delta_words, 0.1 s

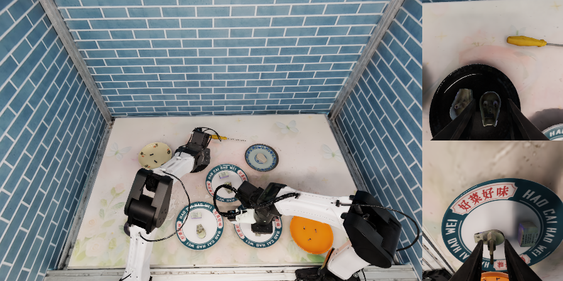R 160 867 282, 0 100 1, 8 -1 100, 33. L -65 859 588, 3 80 60, 100 0 -4, 50. Camera 899, -1 79 62, 100 1 0

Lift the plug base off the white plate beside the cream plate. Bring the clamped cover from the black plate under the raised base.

R right 3 down 5 near 3 tipnear 1 cw 1 tipright 1 close 1 L down 1 away 1 tipaway 0
